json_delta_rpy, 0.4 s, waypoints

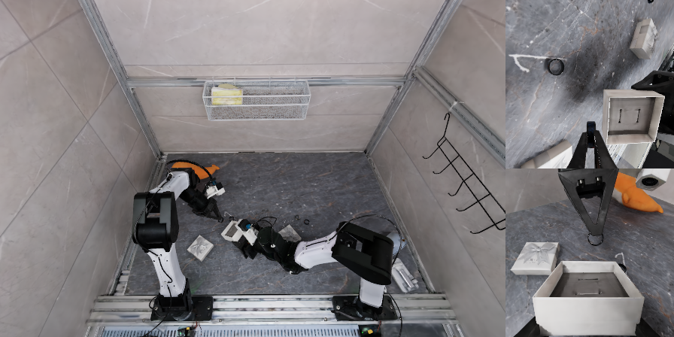R 230 116 85, 51 75 -42, 82 -57 1, 68. L 301 207 99, -22 -63 -74, -40 -64 66, 8. Camera -122 67 901, 64 0 -76, 0 -100 0

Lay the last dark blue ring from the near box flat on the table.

{"right": {"position": {"x": -1.5, "y": 0.5, "z": -0.7}, "rotation": {"roll": -0.2, "pitch": 0.1, "yaw": 0.2}, "grip": 0.69}, "left": {"position": {"x": 9.4, "y": -4.3, "z": -61.4}, "rotation": {"roll": -6.3, "pitch": 2.8, "yaw": -0.3}, "grip": 0.04}}
